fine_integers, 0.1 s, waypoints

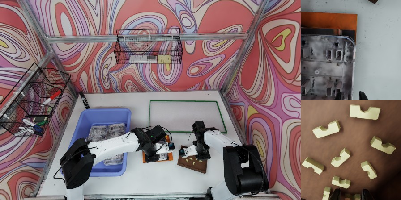R 235 -298 18, 0 -9 -100, 100 8 -1, 23. L 216 -54 72, 5 -27 -96, -99 -12 -1, 20. Camera -100 -44 873, 66 1 -75, -1 -100 -3
23485,-29824,1827,20828,22616,-1062,2329,21582,-5412,7168,22056,-19657,3169,1960

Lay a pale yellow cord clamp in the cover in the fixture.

23515,-29762,1779,20815,22611,-995,2440,23178,4059,14628,26792,-13540,4139,1228
